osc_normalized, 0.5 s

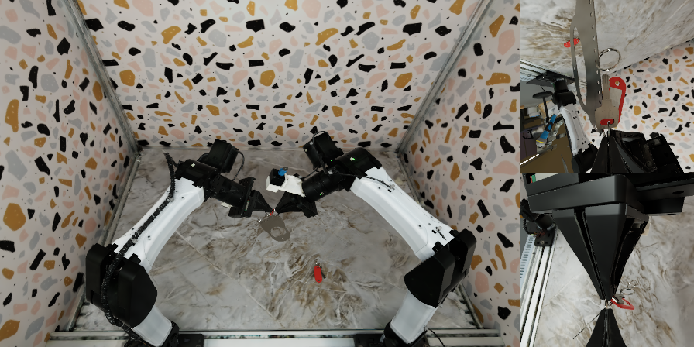R 281 4 257, -8 70 -71, 100 3 -8, 2. L 282 39 254, -2 -80 -60, 91 -26 31, 2. Camera -115 75 875, 64 -2 -77, -1 -100 2

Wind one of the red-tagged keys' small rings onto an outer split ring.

[-0.001, 0.004, 0.001, 0.000, 0.000, 0.000, 1.00, 0.003, 0.004, -0.006, -0.004, 0.000, 0.000, 1.00]
